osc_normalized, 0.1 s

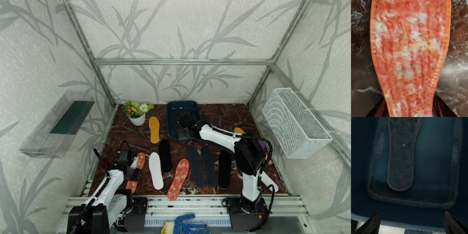R 385 -16 106, 51 8 -85, 20 -98 3, 78. L 153 301 14, 21 -2 -98, -12 -99 0, 55. Camera -119 57 878, 64 0 -77, 0 -100 0

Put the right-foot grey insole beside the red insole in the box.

[-0.096, -0.033, -0.017, -0.003, 0.015, 0.000, -0.67, 0.001, 0.000, 0.030, 0.000, 0.000, 0.000, 0.13]
